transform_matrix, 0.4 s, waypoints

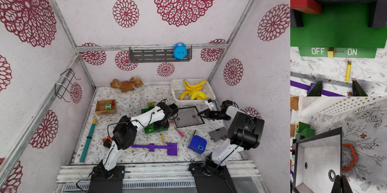R 345 -345 91, 43 63 -64, 10 -74 -66, 2. L 247 -25 99, 7 7 -100, 14 -99 -6, 46. Camera -121 67 881, 64 -1 -77, -3 -100 -2
right matrix: 0.896 0.095 0.435 0.345 -0.227 -0.743 0.630 -0.345 0.383 -0.663 -0.643 0.091; gripper: 0.002
left matrix: 0.988 0.137 0.071 0.247 0.132 -0.989 0.067 -0.025 0.079 -0.057 -0.995 0.099; gripper: 0.046

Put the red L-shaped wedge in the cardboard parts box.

right matrix: 0.900 0.094 0.426 0.345 -0.219 -0.747 0.628 -0.346 0.377 -0.658 -0.651 0.091; gripper: 0.000
left matrix: 0.973 0.128 0.192 0.301 0.123 -0.992 0.040 0.004 0.196 -0.015 -0.980 0.127
